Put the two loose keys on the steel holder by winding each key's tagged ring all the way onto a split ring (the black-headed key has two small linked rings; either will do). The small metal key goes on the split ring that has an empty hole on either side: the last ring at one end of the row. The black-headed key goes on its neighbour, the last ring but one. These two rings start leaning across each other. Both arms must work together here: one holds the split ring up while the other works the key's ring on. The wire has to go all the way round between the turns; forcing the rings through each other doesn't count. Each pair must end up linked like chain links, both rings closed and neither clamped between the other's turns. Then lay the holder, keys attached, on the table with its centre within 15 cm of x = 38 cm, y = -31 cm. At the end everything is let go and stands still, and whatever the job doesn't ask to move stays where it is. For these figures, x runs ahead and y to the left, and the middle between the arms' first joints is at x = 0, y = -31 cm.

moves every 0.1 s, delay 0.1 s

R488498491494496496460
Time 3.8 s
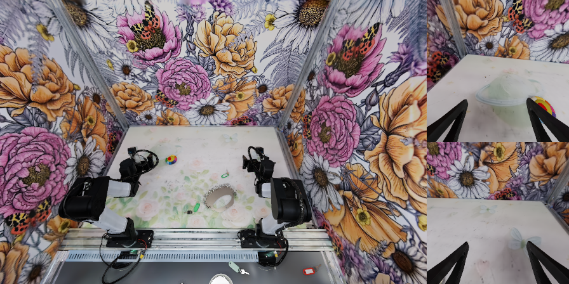C550 R553692386485527595599504514094 L397692387493526596599494509093

R476497481488492493460
R476494482489492493460
R475495480487491491480
R475503478482491489490
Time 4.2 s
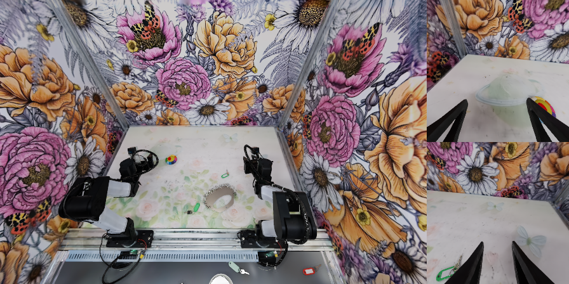C550 R546689381479534592598501522040 L397692387493526596599494509093

R480505480484493491500
R476501477483492490500
R476503474481492489500
R481502478484494490500
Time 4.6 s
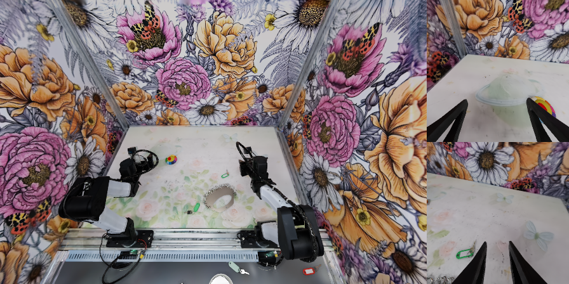C550 R537689376474549583595496531035 L397692387493526596599494509093

R478498475484492489500
R478500472482492488500
R483498477485494490500
R480495475486492490500
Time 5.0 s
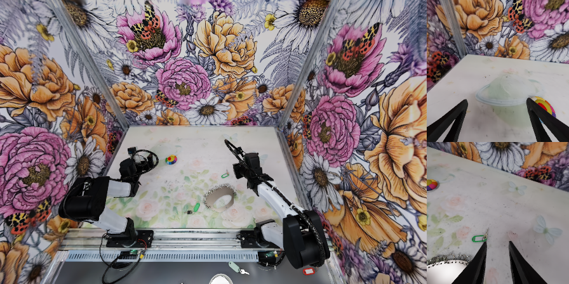C550 R528688369471564572590493542035 L397692387493526596599494509093

R479497471484492488500
R484496476486494490500
R479495475485492490500
R480500472482493488500
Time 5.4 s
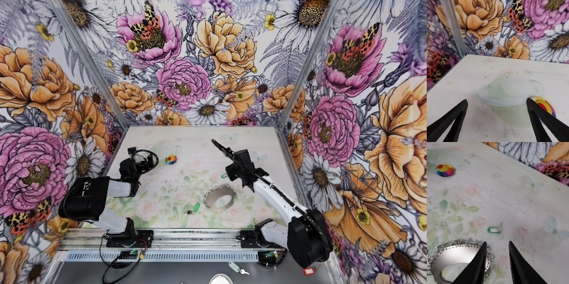C550 R519686362470574560584492553035 L397692387493526596599494509093

R485501476485495489500
R481499474484493490500
R482498471483494489500
R475497469481492487500
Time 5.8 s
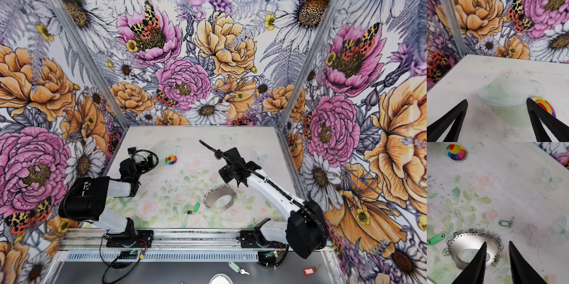C550 R512685356473585546578492562035 L397692387493526596599494509093

R471497465481490487500
R483499471484494489500
R486505471486494489500
R484508469488493489500
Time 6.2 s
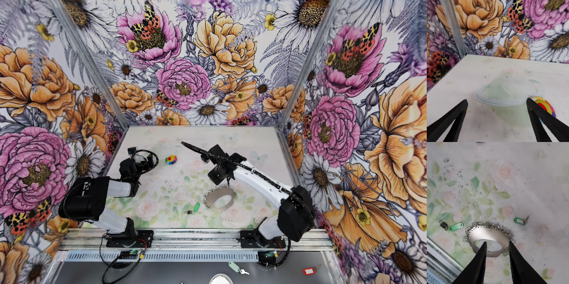C550 R500684348477593529569495572035 L397692387493526596599494509093

R478509469489491489500
R473510468490490489500
R474510470491490489500
R473510471492490489500
